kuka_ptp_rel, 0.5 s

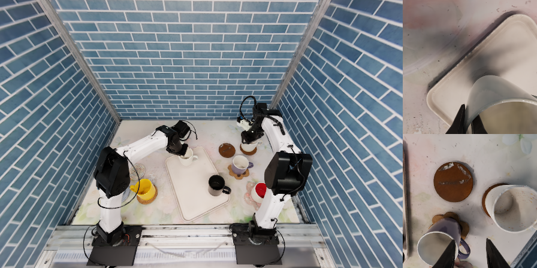R joints -3 111 104 -71 -7 -34, 417 -316 174, 22 12 -97, 49 -87 1, 35. L joints -33 120 100 -56 -4 -15, 386 54 101, 24 -6 -97, -32 -95 -2, 8. Camera -56 -60 801, 64 -1 -77, -1 -100 1

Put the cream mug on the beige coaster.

R: PTP_REL {A1 21.73, A2 -16.48, A3 -18.43, A4 0.51, A5 10.33, A6 46.94}
R: GRIP(35.5)
L: PTP_REL {A1 4.19, A2 -12.87, A3 -15.07, A4 -3.52, A5 -8.16, A6 -28.15}
L: GRIP(0.0)
